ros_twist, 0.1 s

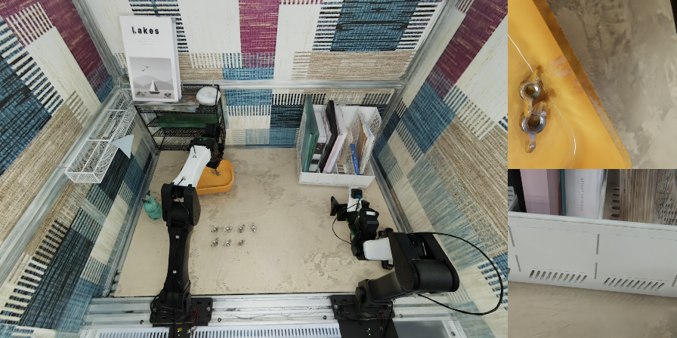R 368 -316 98, 97 -2 -26, -1 -100 4, 89. L 574 227 114, 48 2 -88, 83 -35 44, 21. Camera -104 64 904, 62 -1 -79, -2 -100 0

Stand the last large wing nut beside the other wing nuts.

right_twist: {linear: {x: 0.000, y: 0.000, z: 0.000}, angular: {x: 0.00, y: 0.00, z: 0.00}}
right_gripper: {position: 0.089}
left_twist: {linear: {x: 0.017, y: -0.012, z: -0.040}, angular: {x: -0.04, y: 0.04, z: 0.12}}
left_gripper: {position: 0.022}
